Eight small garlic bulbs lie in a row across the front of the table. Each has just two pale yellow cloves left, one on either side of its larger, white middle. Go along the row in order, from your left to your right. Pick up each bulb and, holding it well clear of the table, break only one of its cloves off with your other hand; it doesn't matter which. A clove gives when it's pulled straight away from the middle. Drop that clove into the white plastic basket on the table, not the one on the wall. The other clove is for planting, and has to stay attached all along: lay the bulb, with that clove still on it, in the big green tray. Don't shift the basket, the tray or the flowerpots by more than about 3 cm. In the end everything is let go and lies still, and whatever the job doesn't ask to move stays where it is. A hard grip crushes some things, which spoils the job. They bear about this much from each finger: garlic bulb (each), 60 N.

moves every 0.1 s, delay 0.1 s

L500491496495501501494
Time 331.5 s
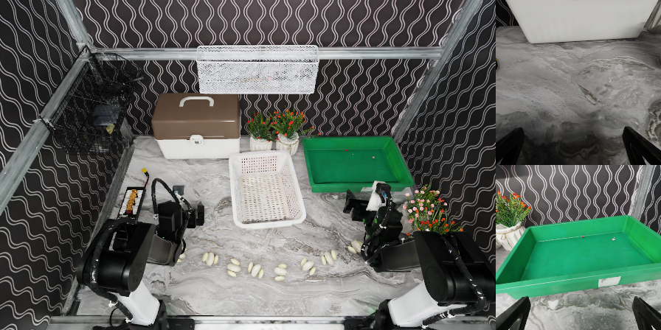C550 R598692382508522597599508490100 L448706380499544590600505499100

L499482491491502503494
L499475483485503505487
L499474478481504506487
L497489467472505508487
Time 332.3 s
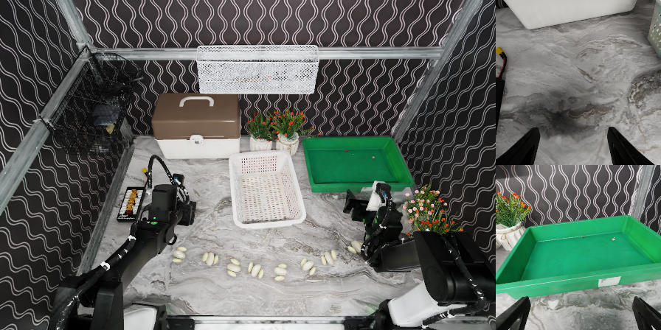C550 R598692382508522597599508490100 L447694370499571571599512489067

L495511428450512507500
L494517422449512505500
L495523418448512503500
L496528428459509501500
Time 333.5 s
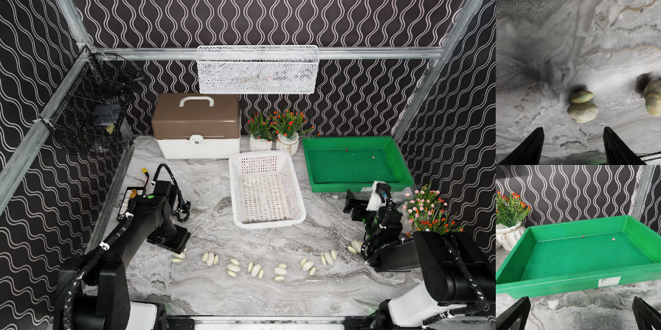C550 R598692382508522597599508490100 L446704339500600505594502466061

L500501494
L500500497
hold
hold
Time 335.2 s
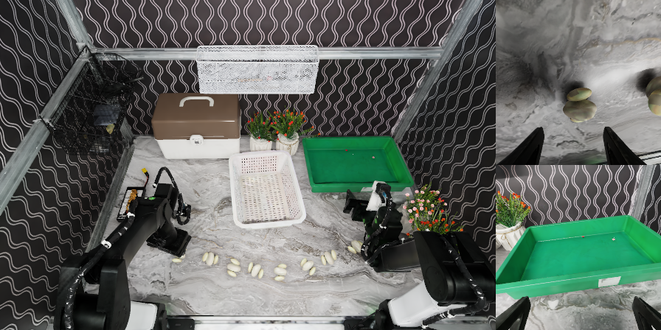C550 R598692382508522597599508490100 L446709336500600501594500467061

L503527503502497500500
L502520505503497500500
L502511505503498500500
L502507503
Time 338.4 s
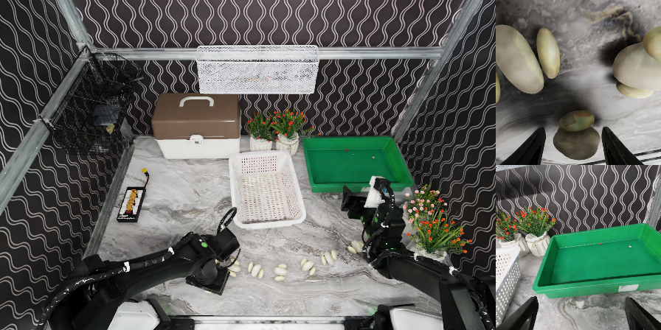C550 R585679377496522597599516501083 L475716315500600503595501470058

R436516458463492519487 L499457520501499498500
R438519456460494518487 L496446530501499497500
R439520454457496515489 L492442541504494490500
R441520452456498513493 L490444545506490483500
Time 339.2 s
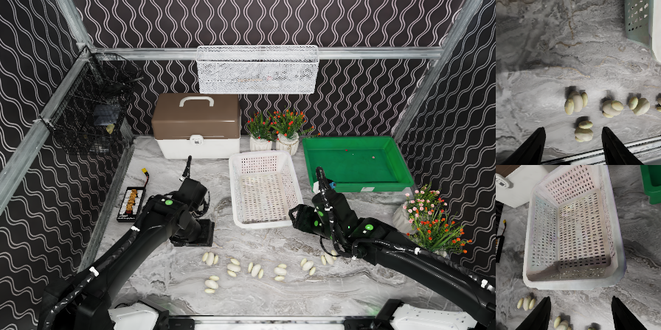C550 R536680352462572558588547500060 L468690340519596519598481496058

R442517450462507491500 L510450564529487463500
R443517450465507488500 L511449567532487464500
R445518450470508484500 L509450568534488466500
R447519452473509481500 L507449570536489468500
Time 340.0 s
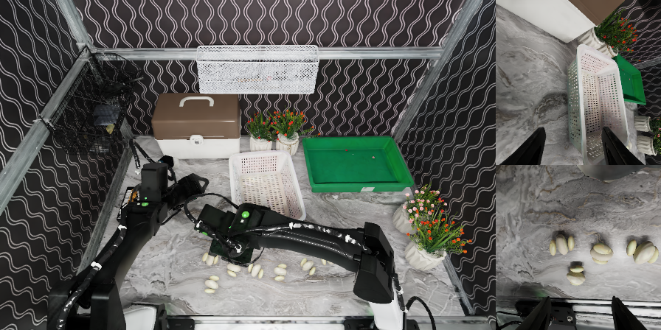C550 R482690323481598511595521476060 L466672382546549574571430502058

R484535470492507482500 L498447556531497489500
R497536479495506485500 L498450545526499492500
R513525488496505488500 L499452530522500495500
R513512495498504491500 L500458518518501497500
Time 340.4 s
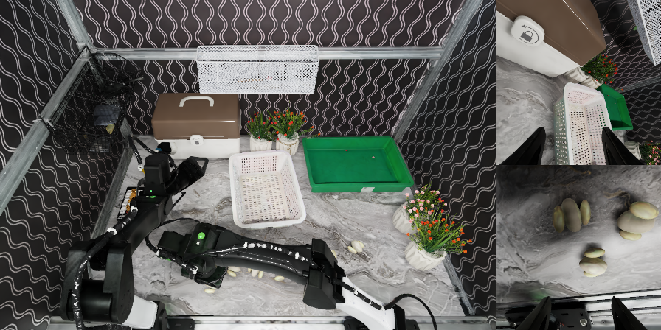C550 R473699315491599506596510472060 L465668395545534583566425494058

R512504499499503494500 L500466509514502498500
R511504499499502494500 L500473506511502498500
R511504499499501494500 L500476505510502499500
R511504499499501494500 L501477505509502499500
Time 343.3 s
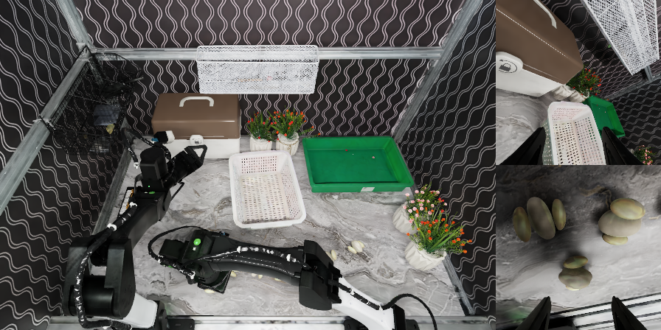C550 R478707313502600504595500469060 L465659398547521586564425483058

R489517504501502506500
R489514504501502506500
R492512502501501504500
R492506502501501504500
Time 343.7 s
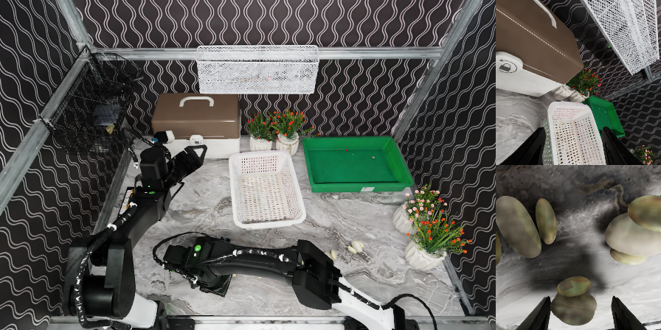C550 R478716314501600505595501468060 L465659398547521586564425483058

R493501501500501504500
R496500500
R497499500
R497497500
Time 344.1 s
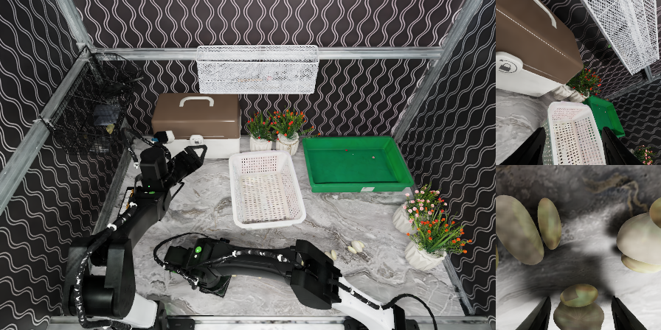C550 R476718314499600505595503468060 L465659398547521586564425483058

R498496499
R498496499
R498496499500500501494
R498496499500500501494
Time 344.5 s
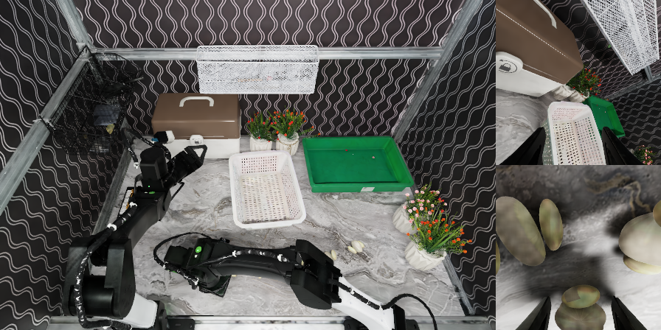C550 R476718315498600505595503468058 L465659398547521586564425483058

R499496499500500501487
R499496499500500501487
R500483501500500501487
R502470502500500501491
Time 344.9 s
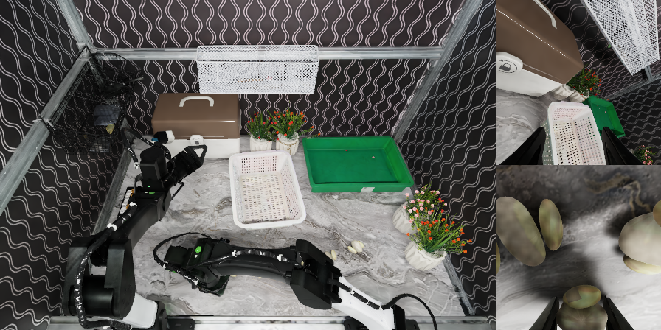C550 R476718315498600505595503467043 L465659398547521586564425483058

R511450513500500504492
R521435523499501507494
R535431536499501511494
R544436543499501513504
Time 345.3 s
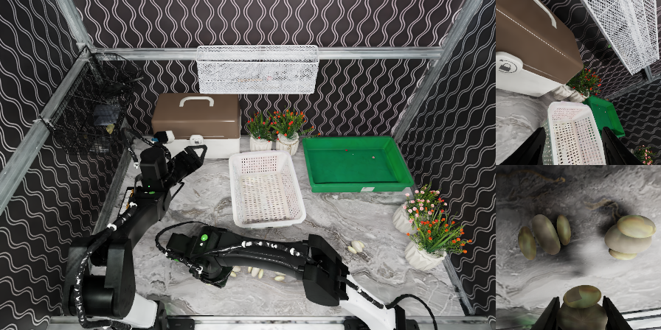C550 R479704319492600505593509465042 L465659398547521586564425483058

R548451546499500515500
R542461548499499518500
R539469549499497521500 L511500494500500500494
R536471551500497524500 L523500489500500500494
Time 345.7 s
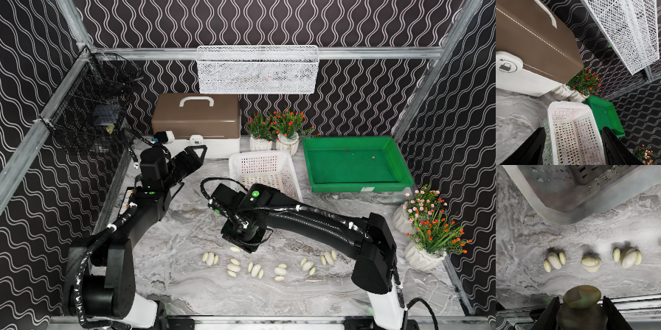C550 R497686336479598505588521457042 L465659398547521586564425483057

R535473552501496526500 L543503479500499500487
R534473553502496527500 L557505474500499500487
R534475554502495527500 L563508472500497499490
R535477554502494527500 L562508475501494499500
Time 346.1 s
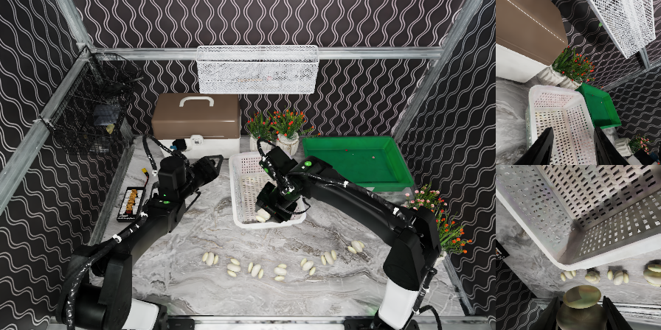C550 R517678358456589506576541450042 L486662388553523582565427479039

R535481553503493526500 L560508479502492499500
R536484552503493525500 L559507482502490499500
R532489551504492522500 L560511487502490498500
R529495551503492520500 L561516492501489499500
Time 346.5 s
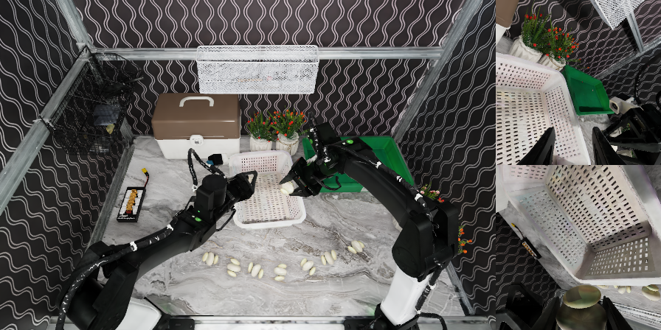C550 R534672377438577510562557447042 L510666376554524581566428477039

R522503540502492516500 L559511500501489498500
R517507530501492513500 L558503506503490496500
R505505515501492509500 L544499517503490495500
R496501506501492507500 L534501523503491496500
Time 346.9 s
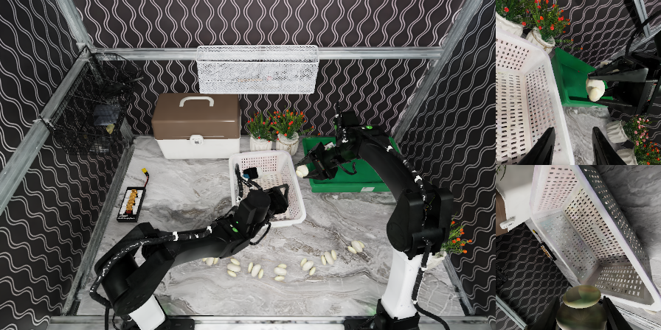C550 R543674389430571511556564447042 L530671373552525582568430479039

R491500500501493505500 L516501521502493497500
R491500500501494505500 L507500514501494497500
R492502501501495504500 L502498508501496497500
R493503502501496504500 L503498507501497497500
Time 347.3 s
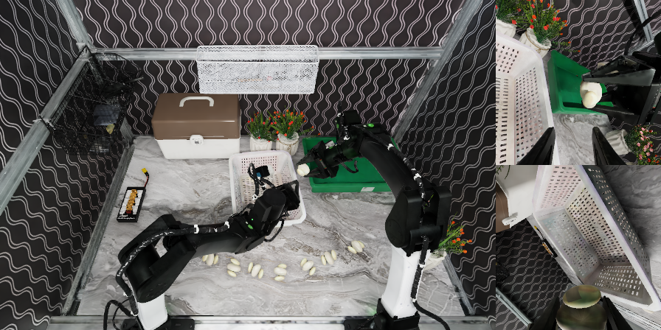C550 R543673390428569508556566450042 L535672377548523585568429481039

R494503502500497503500 L503499507500497497500
R495502502 L503499506500498498500
R497500502 L503501505
R498499500 L501502503
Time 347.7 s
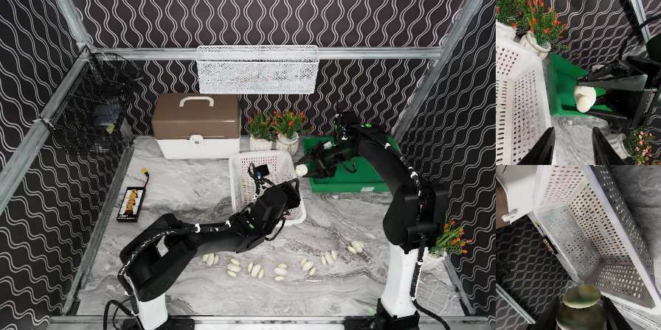C550 R542674390426567506556567451042 L536671378547522586567428481039

L501502502
hold
hold
hold
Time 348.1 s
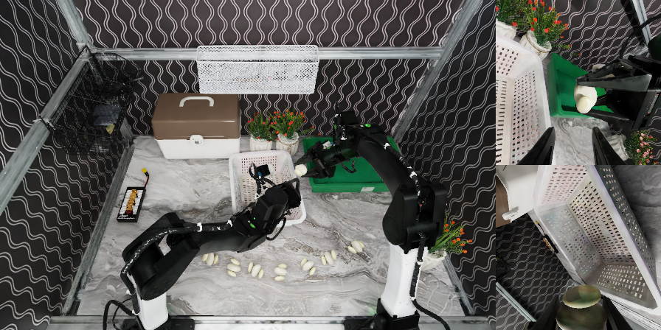C550 R542674390426567506556567451042 L536672379547522586567428482039

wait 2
L504497505
L508493510
L511494515
L509501516
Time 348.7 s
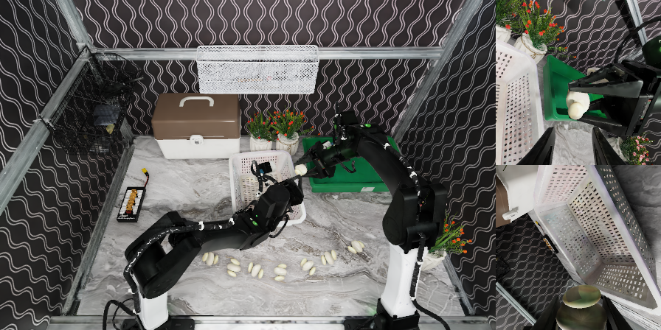C550 R542674390426566506556567451042 L539668381547519586565427480039

L506509515498500503500
L505514513497501504500
L504513509497501504500
L503510507498502503500
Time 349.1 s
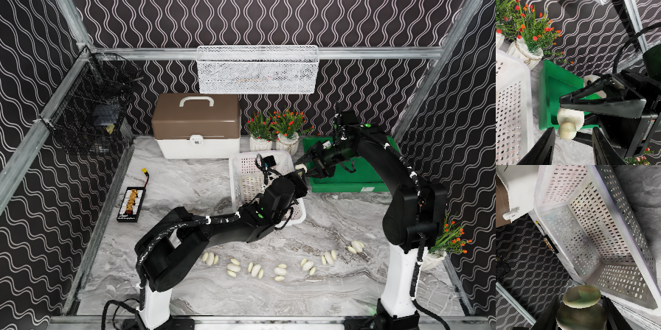C550 R542674390426566506556567452042 L541668386546519587565427482039

L501507503498502503500
L500507501498502503500
L500506500498502503500
L500507500498502503500
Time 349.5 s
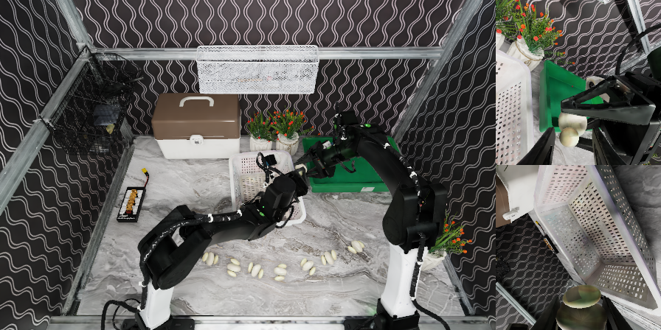C550 R542674390426566506556567451042 L541669387545519587566427482039

L500506500498502502494
L500506500499501502494
L500504500499501502487
L500503500499501501487
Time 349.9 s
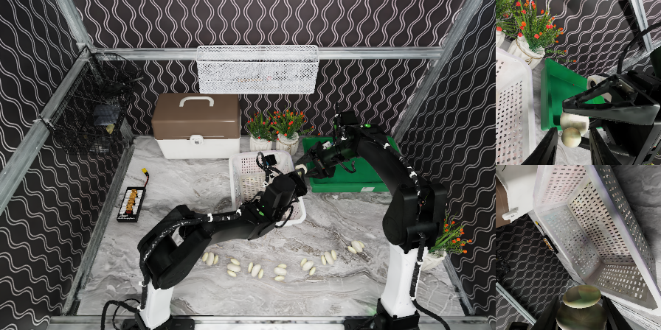C550 R542674390426567506556567451042 L541670387546521586566427482031

L500502500500500501487
L500500500500500500488
L501499500501500500492
L501499500501500500493
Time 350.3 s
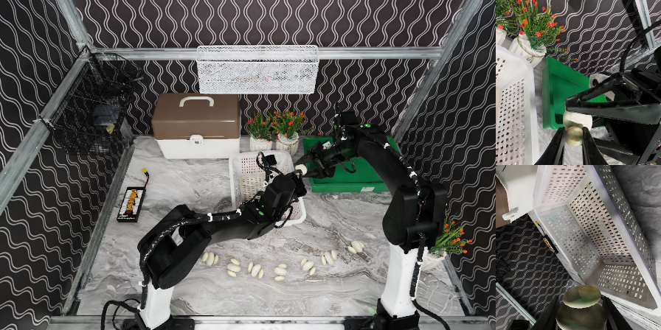C550 R542674390426567506556567451042 L541671387546522586567428483018

L501499500501500500494
L498499494501500500494
L494498489501500500504
L483502482498501505500
L471505477496501510500
R515498504505500498500 L464519489491502522500
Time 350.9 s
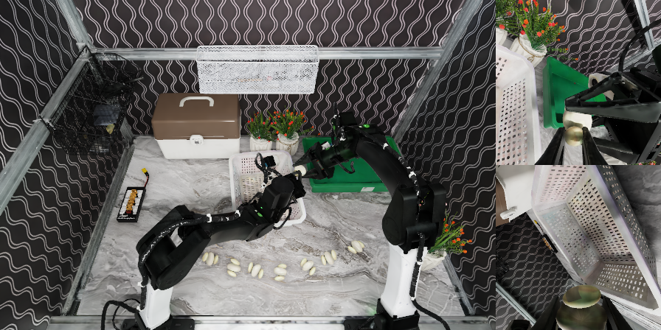C550 R539674388425566503556567451042 L539671385546523586567428483018

R533499510509501495500 L462536503486504533500
R556501516518501490500 L465553515482504540500
R566502517524498485500 L470558519481505542500
R570506522531495479500 L480565512481506540500
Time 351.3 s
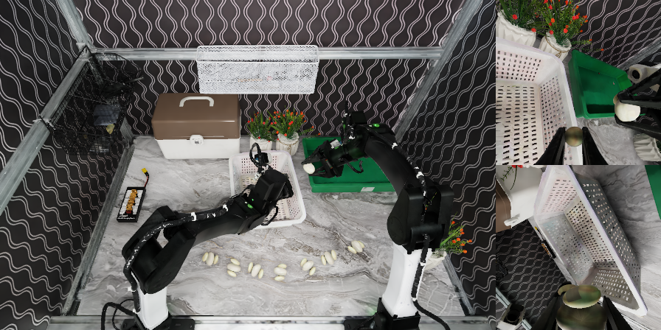C550 R551675392429569513558568455042 L530677388539543582584447488018

R570509530535493473500 L484574504481507538500
R566516537536492468500 L485567496485505528500
R563519543536492465500 L486553494490503517500
R561522550534493462500 L489528495495501509500
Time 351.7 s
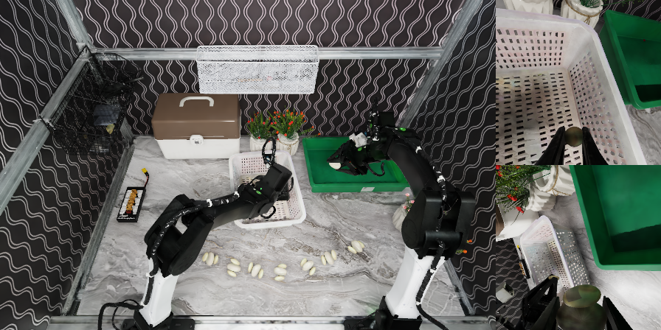C550 R573678400446577533575562476042 L527697392526566571596474489018

R561523556532494459500 L492512497498500504500
R562524562529495458500 L493508497
R562532566524496458500 L493508497
R559545565516498465500 L493507497
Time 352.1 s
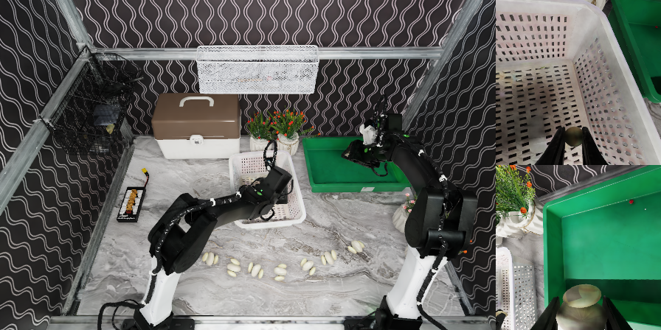C550 R590684414473579555594535496042 L526700391525568569597478487018

R556549563511499471500 L493507497
R548541558509499480500 L493507497
R542532554508499487500 L494506498
R533528546507499493500 L496503499
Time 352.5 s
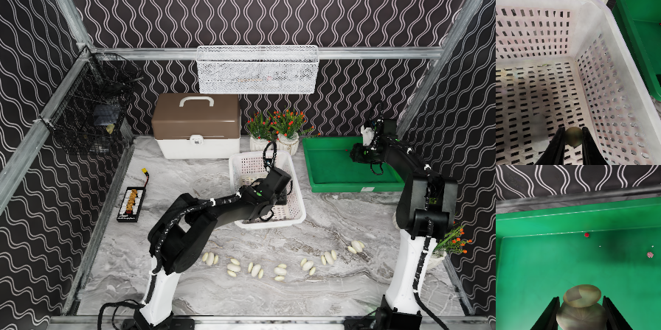C550 R606700430492579561599511498042 L525702391524569569597479488018

R526531538505498496500 L498500500
R517534527503498497500
R510535521501498498500
R504530515
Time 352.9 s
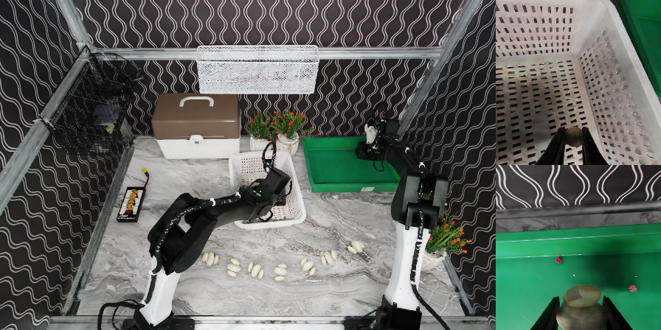C550 R614708440496577564600507498042 L525702391523569568597479488018

R502524512502498499500
R501516510503498499500
R501512509503498499500
R501513507
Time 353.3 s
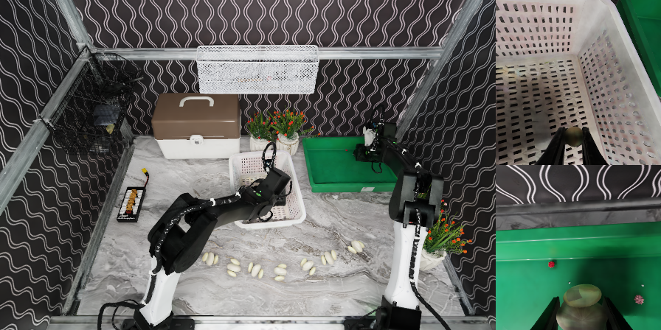C550 R615711442496576564600506498042 L525702391523569568597479488018

R500515505
R500516504
R500516504
R500514503
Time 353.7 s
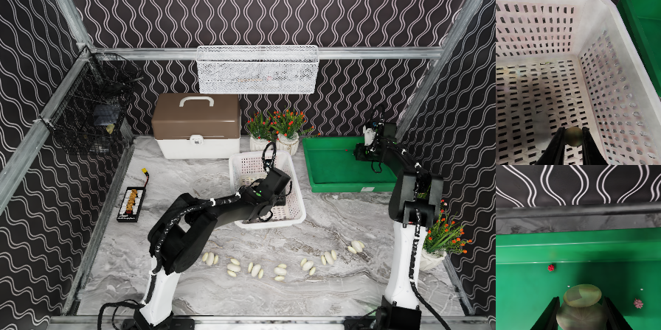C550 R615713443496576565600505499042 L525702391523569568597479488018

R500509502
R500500502
R501495503
R500496502
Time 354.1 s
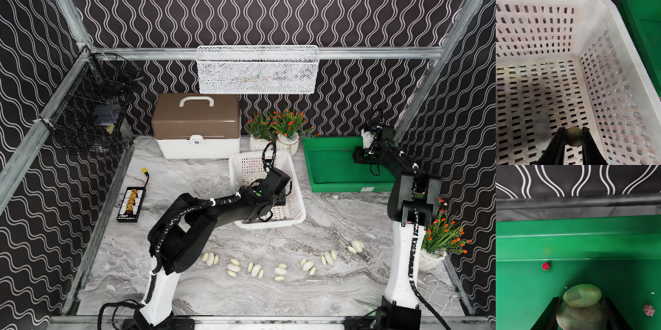C550 R615716443496576564600506500042 L525702391523569568597479488018

R500496501
R500498501
hold
hold
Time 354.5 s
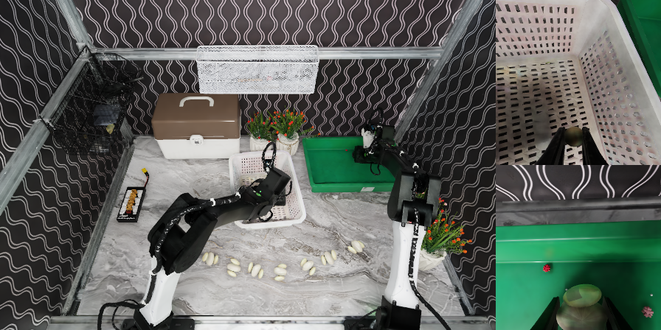C550 R615715444496576565600506500042 L525702391523569568597479489018

hold
hold
hold
R500500499499500500515 L500499500500500500521
R500500499499500500515 L500499500500500500521
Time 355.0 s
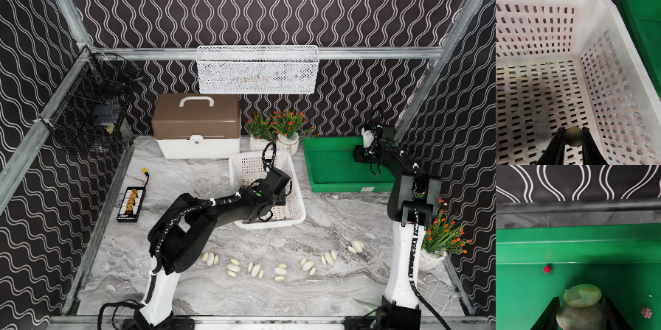C550 R615715444496576565600506500046 L524702391523569568597479489025

R500489492499499500514 L496487500500500500513
R499480484497497500505 L491475500
R494461471496494500500 L478456500
R490438462496491499500 L467437501502500498500
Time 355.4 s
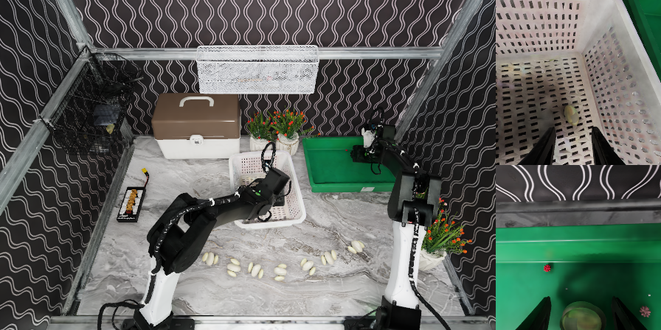C550 R615715443495577564600506501060 L522702390521571567598481490037

R479420456497487498500 L459428501505501493500
R470414454497485498500 L455432499507502489500
R457430446494482498500 L453445495509504485500
R447450440490481498500 L455453494511505481500
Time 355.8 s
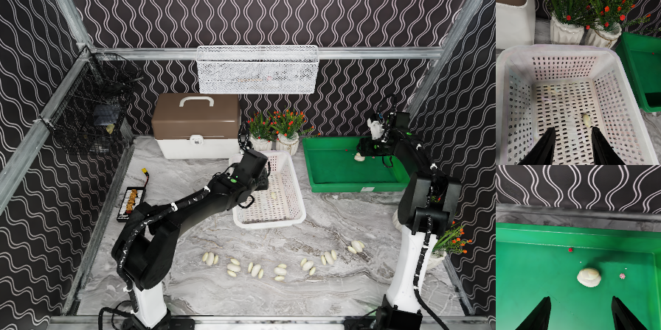C550 R612691433490577563599503511060 L506680392522565573596474494037

R435468436487478497500 L459451497515505475500
R431475435487477497500 L462442500519505471500
R431479435487477496500 L464435502522506469500
R433479435488477496500 L463433502524506468500
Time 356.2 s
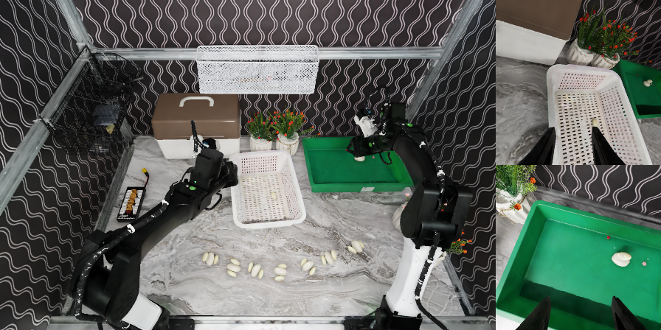C550 R591677416479582553594501535060 L483668391531549582588452495037

R434482435489477495500 L465436501522507470500
R434486434489477494500 L468441499521508474500
R435491434489477493500 L478449497517509480500
R437494436490477492500 L485458495514509486500
